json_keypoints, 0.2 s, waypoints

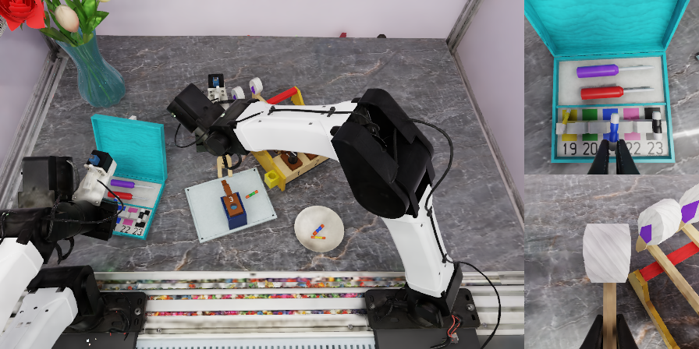R 369 74 76, 67 6 -74, 9 -100 -1, 10. L 183 292 59, 51 -9 -86, -24 -97 -4, 6. Camera -120 2 709, 51 -2 -86, -1 -100 1
{"right": {"points": [288.7, 66.4, 164.8, 367.4, 88.8, 75.8, 370.0, 59.3, 75.6]}, "left": {"points": [122.3, 303.0, 162.1, 180.0, 279.7, 58.6, 186.2, 304.6, 59.7]}}

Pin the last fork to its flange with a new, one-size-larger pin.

{"right": {"points": [288.7, 66.3, 164.7, 367.7, 83.8, 75.5, 369.5, 63.9, 75.4]}, "left": {"points": [122.2, 270.5, 172.0, 187.4, 247.5, 73.4, 196.8, 264.7, 77.7]}}
